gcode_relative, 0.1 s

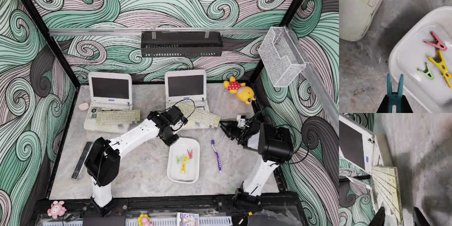R 408 -294 31, 69 60 -40, -25 -32 -91, 34. L 285 4 122, 15 -21 -97, -81 -59 0, 15. Camera -111 33 987, 53 -3 -84, -3 -100 1

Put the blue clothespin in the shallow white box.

T1 G91 G1 X0.0 Y0.0 Z0.0 A0.0 B0.0 C0.0 S34.5
T2 G91 G1 X-5.6 Y-12.0 Z-1.9 A-0.1 B0.3 C-0.6 S0.0
